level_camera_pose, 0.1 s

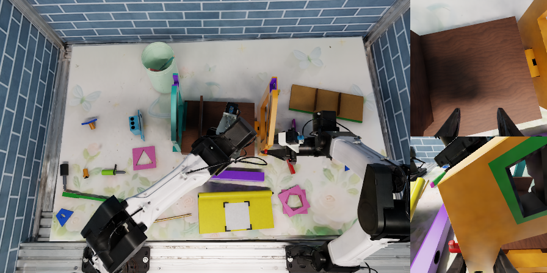R 170 789 177, -97 24 5, 5 0 100, 28. L 47 776 206, 13 87 48, 97 0 -26, 43. Camera 868, -2 97 26, 100 2 0
R543697294403524505505500600028 L512694302513587548597500474043

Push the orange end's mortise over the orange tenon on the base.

R540697294403523504505500600000 L512694302513587548597499474044
